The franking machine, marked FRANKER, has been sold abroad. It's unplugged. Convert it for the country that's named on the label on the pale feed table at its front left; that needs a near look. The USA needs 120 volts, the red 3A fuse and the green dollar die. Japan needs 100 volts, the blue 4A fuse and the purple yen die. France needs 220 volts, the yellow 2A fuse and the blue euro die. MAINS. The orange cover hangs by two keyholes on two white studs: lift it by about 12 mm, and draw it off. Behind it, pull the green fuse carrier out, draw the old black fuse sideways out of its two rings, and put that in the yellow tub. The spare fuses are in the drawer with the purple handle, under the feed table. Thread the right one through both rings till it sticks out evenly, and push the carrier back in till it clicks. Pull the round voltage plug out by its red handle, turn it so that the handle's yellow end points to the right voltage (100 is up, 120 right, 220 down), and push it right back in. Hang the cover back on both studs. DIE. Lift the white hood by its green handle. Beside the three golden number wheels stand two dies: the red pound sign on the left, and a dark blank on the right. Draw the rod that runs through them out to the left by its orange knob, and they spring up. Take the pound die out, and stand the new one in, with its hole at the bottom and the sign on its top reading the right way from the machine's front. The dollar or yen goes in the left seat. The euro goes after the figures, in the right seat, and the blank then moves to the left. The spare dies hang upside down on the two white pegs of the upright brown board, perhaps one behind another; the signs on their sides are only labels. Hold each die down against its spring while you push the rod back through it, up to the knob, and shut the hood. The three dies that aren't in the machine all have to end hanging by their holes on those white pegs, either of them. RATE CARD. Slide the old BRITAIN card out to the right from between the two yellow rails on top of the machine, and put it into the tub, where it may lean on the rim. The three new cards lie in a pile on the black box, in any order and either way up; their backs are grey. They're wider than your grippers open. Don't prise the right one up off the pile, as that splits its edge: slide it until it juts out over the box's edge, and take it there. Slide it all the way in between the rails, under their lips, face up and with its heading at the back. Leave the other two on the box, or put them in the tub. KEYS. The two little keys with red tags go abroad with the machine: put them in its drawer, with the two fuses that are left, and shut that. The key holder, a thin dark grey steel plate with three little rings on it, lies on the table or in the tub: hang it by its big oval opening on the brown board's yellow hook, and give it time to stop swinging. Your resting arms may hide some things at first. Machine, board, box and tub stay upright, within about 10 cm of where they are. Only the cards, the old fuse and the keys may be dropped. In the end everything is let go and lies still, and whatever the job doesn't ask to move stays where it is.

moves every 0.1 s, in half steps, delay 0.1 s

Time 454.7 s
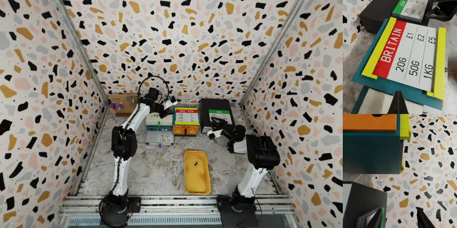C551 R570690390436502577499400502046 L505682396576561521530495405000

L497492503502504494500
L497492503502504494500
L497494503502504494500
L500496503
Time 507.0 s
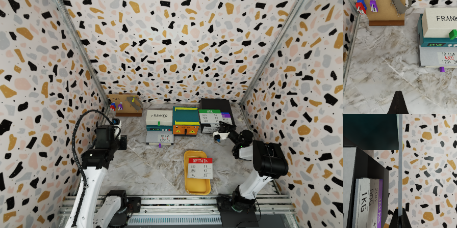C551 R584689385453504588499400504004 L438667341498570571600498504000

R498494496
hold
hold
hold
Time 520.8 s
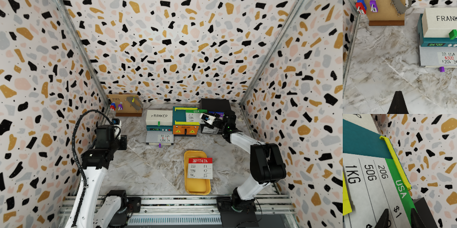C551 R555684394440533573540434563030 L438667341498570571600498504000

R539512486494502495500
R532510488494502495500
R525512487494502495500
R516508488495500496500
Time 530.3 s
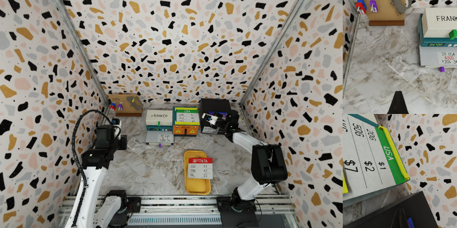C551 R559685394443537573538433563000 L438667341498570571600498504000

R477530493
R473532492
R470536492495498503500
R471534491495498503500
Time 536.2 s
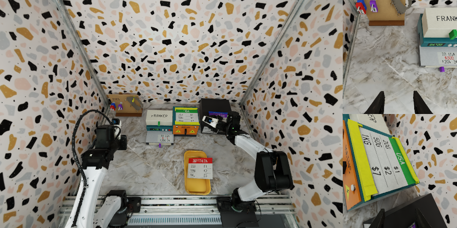C551 R557683385438540567537439570040 L438667341498570571600498504039

R549462492515510495500
R549466492512510495500
R549468492512510495500
R549466492512510495500
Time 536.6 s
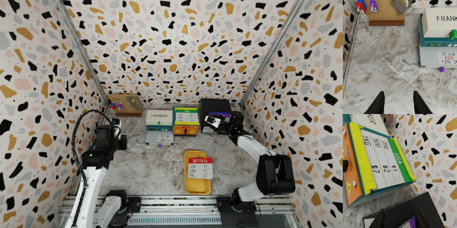C551 R560680383438540568537439570040 L438667341498570571600498504039

R544468496512510495500
R541472499512510495500
R538474502514512493500
R539474504514512493500
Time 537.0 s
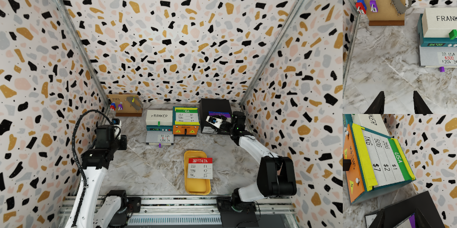C551 R561679382437540567537440571040 L438667341498570571600498504039

R539472504515512495500
R539472504515512495500
R533474505512510495500
R520482507510508495500
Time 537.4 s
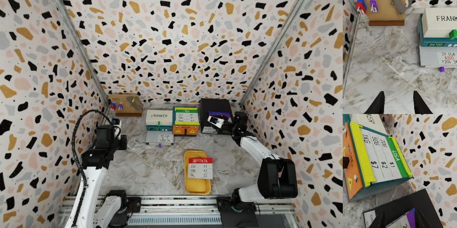C551 R564678382439539569538438568040 L438667341498570571600498504039

R512492508507506495500
R508498507504504498500
R505500504
hold
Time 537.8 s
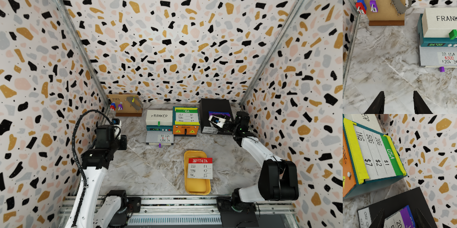C551 R565676382442537572538434565040 L438667341498570571600498504039

hold
hold
hold
hold
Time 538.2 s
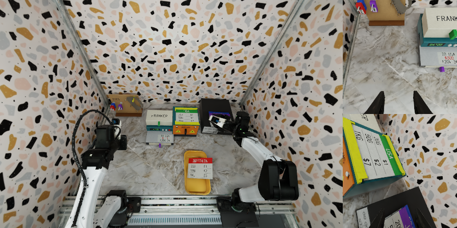C551 R566676383442537573539434564040 L438667341498570571600498504039

hold
hold
hold
hold
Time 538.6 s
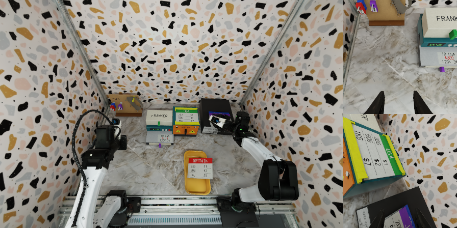C551 R566676383442537573539434564040 L438667341498570571600498504039

hold
hold
hold
hold
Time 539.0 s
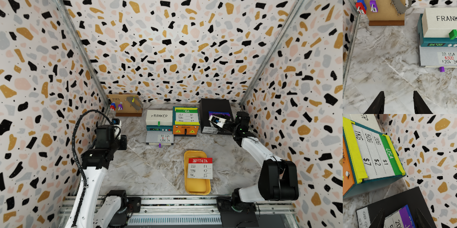C551 R566676383442537573539434564040 L438667341498570571600498504039

hold
hold
hold
hold
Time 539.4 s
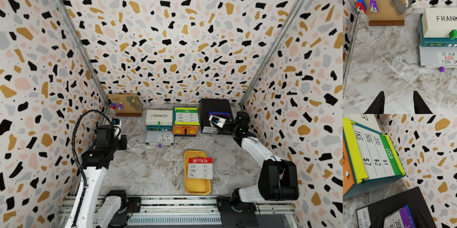C551 R566676383442537573539434564040 L438667341498570571600498504039

done
